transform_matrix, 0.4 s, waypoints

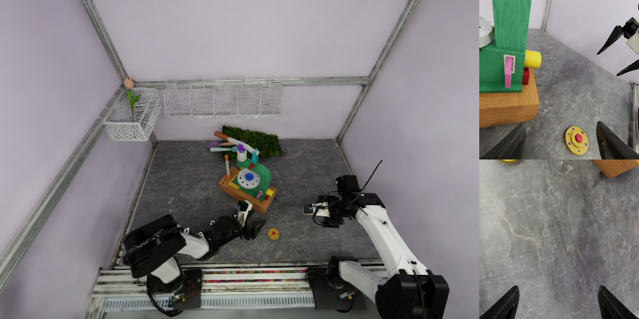R 214 -274 125, 28 22 -94, 96 -4 27, 76. L 207 -17 114, 52 -82 -23, -75 -57 33, 68. Camera -113 59 888, 63 -1 -78, -2 -100 0
right matrix: -0.019 0.961 0.275 0.214 0.975 -0.043 0.219 -0.274 0.222 0.273 -0.936 0.125; gripper: 0.076
left matrix: 0.407 -0.751 0.520 0.207 -0.003 -0.570 -0.822 -0.017 0.913 0.333 -0.234 0.114; gripper: 0.068

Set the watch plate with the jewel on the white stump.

right matrix: -0.021 0.955 0.295 0.220 0.984 -0.032 0.174 -0.283 0.175 0.294 -0.940 0.131
left matrix: 0.278 -0.814 0.511 0.183 -0.188 -0.567 -0.802 -0.036 0.942 0.127 -0.310 0.075; gripper: 0.074
